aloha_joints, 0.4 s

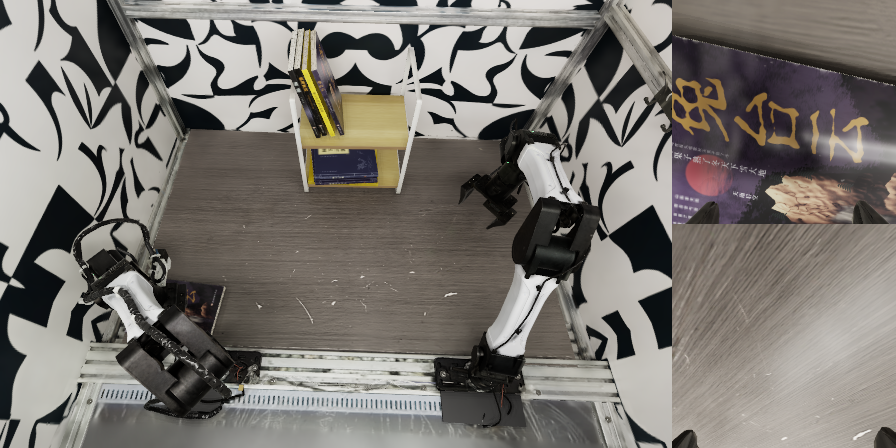R joints -8 122 109 -83 -10 37, 391 -334 105, -7 20 -98, -73 -68 -9, 90. L joints 53 64 36 -52 6 45, 130 439 54, 17 4 -98, 12 -99 -2, 70. Camera -125 38 904, 50 0 -86, 3 -100 2
[0.930, 1.119, 0.632, -0.906, 0.106, 0.779, 0.77, -0.136, 2.134, 1.900, -1.442, -0.182, 0.644, 0.99]

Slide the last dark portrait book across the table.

[0.941, 1.117, 0.629, -0.934, 0.117, 0.788, 0.77, -0.136, 2.134, 1.900, -1.442, -0.182, 0.644, 0.99]
